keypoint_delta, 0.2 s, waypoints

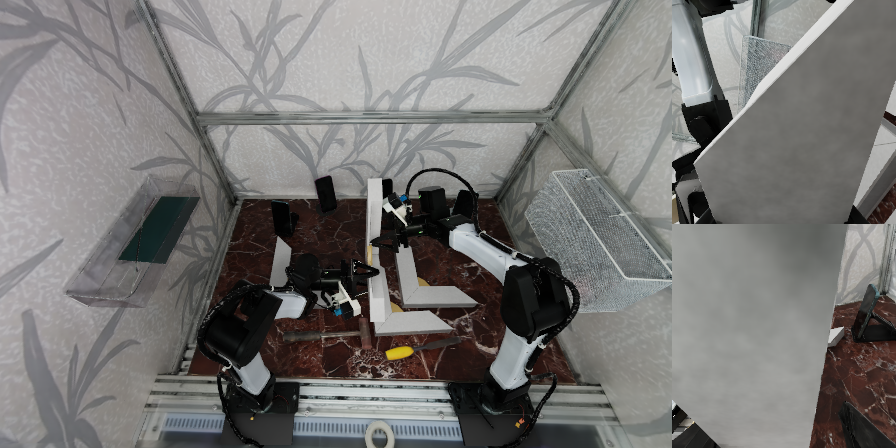R 92 646 470, -97 22 -3, 3 27 96, 74. L 84 691 346, 100 -2 -2, 1 98 -22, 59. Camera 892, -2 79 62, 100 3 0

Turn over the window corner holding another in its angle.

R500515502500504498506512505 L498479499504472512496497488
